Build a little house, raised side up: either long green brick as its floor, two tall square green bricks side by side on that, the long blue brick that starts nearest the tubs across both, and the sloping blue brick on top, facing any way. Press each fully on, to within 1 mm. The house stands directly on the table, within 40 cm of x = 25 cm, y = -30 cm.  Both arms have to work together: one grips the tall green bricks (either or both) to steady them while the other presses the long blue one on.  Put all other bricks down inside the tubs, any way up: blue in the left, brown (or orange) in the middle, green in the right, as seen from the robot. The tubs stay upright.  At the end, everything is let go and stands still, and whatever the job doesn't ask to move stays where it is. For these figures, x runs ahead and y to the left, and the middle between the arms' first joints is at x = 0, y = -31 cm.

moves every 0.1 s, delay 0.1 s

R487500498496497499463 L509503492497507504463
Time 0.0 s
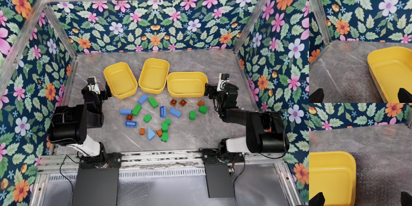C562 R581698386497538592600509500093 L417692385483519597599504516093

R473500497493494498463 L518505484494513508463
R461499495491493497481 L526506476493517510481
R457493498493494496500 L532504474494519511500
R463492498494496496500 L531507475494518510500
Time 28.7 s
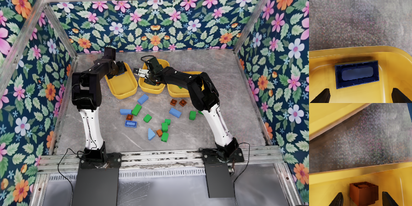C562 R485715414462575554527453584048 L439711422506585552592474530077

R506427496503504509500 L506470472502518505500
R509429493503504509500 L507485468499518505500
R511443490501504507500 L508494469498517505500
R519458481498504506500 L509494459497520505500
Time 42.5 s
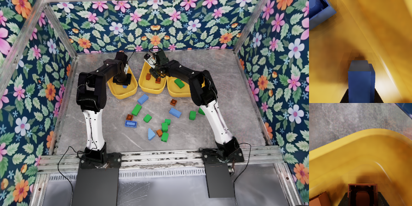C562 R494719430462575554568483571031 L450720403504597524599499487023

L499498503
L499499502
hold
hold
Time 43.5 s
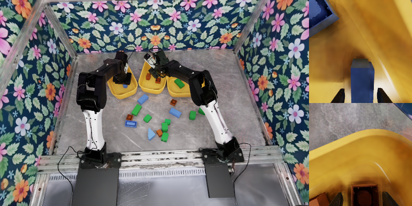C562 R494719430463575555569482571048 L450719404504597526599499488040

R503432496500511505500 L500455499507500498500
R507420488500515505500 L500439493507500498500
R504423491502512505500 L500447493506501498500
R508426483502512505500 L501443489504501498500
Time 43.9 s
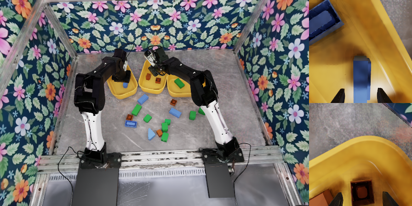C562 R494711429466576556574485565048 L450711405504595530599499488040

R511446482500511504500 L503454477
R515462479498511503500 L505459464500501498500
R514474481498508501500 L505467464
R513480480498507501500 L507481457500501498500
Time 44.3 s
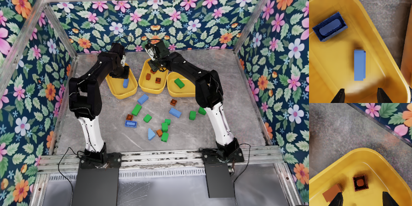C562 R495698426468573560580488559048 L451698401505594534599499488040

R512480480498507501500 L507495453500501498500
R510479482499506501500 L505502460
R510474481501507502500 L507500464502501497500
R512474478501508503500 L508499468504500497500
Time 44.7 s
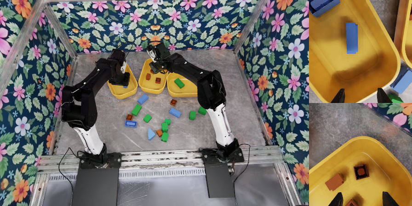C562 R498699422471576558582489556048 L453697388506595531599498487040

R517477470500511504500 L508503460504500497500
R518476467501513505500 L509503459504500497500
R520476463502516506500 L508502464505500497500
R521477462502518506500 L506502467505500497500
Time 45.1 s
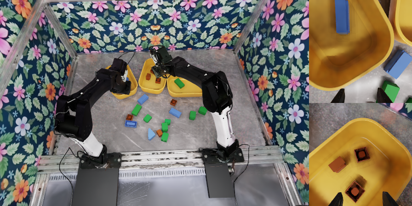C562 R503699412476578557587491549048 L456699375508594533599496486040

R518477470503516506500 L505501476504500497500
R520479470502517506500 L504502475504499497500
R522483467502519506500 L505503474504499497500
R521486471501516505500 L504503476503500498500
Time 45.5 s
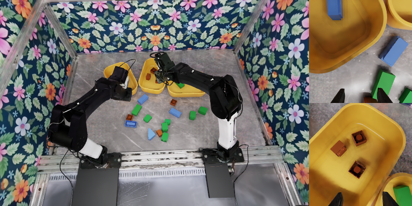C562 R508697401482578559593494537048 L458701367510593535599494486040

R521485469501518505500 L504503475503500498500
R523486467500520505500 L504504474503499498500
R521489473500516504500 L502504478
R523491469499517503500 L502504477502499498500
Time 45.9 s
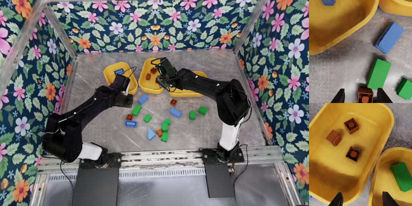C562 R512696392487579560597499523048 L460702359512592536599493485040

R526494467498519503500 L502505476503499498500
R529501460497522503500 L503509469503500498500
R530504459496523503500 L503509469503500498500
R528509464497524503500 L502508473503499498500
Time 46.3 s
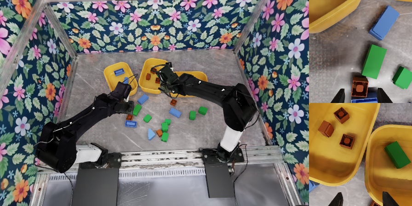C562 R516696383493580560600503508048 L462704351514592538598492484040

R528514468497525503500 L502509475502499498500
R525519474496525502500 L501510477502499498500
R524521478496525502500 L501512478502499498500
R520521485497525502500 L500513480503498498500
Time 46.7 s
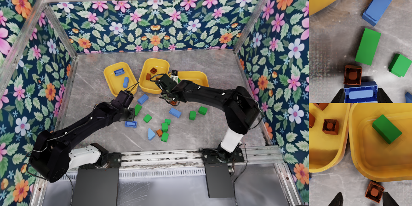C562 R520702375501582557599508488048 L463707343516591539598490482040

R520526487496523500500 L500513483503498498500
R519524488496518498500 L499510489502498498500
R518521489496515497500 L498509493
R516517490497513496500 L498510495500499500500
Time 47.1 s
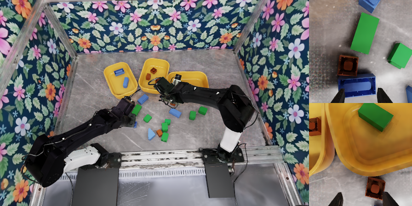C562 R521707373506584553594513469048 L464710338517590540598489483040

R516517491496511495500 L499511493
R515514491497509494500 L498510494
R514510493497506494500 L498511494499499502500
R513507495498505494500 L496512495497499503500
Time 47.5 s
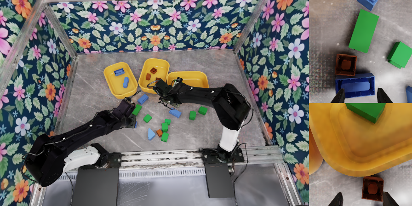C562 R522712372510586550591512460048 L465711337517590540598488483040

R512508495498504493500 L497513496497499504500
R512509495498503493500 L497512496497499503500
R511505496498503494500 L498508497
R511501497499502494500 L498505498
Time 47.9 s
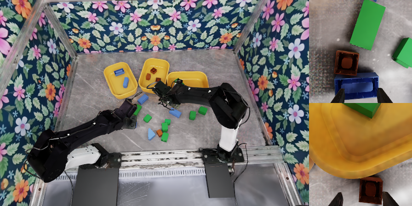C562 R523716371513587548590510458048 L464714337514592537598491485040

R510498497500502495500 L498503498
R511498497500502495500 L498503498
R511498497500502495500 L497503497
R511498497500502495500 L497503498
R510498497500502495500 L497503497
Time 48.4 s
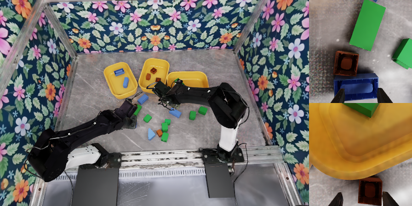C562 R523716371513587548590510458048 L465715337514592537598491485040

R508498497500501496500 L497503497
R505498498 L498502498
R502498499
hold
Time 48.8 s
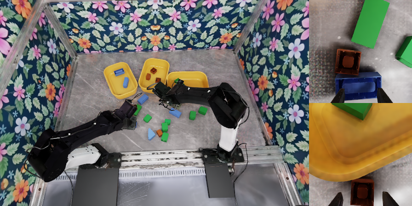C562 R526716371518586548590505456048 L464716336514592536599491485040

R499498500
R498498500
R498498500
R498499500
R499498501
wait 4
R499505501499501500508 L500500500500500501540
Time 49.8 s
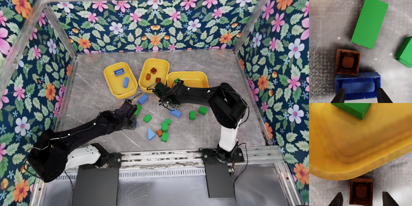C562 R526716370518586548590505456048 L464715336514592537598491485040

R500510501498502499508 L500500500500500501540
R500515501497502498500 L499505500498500502529
R502522500496503497500 L499510501496499504509
R504525499495502496500 L499514501494499505505
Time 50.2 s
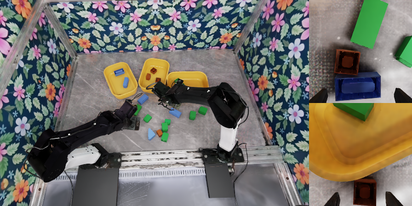C562 R525716371518586548589506456056 L464716336513592536599492485085

R505523499496502496500 L499512503494499505500
R504518501497502497500 L502507505496499503500
R502514501498502498500 L504501507
R502512501498502498500 L504501507499499501500
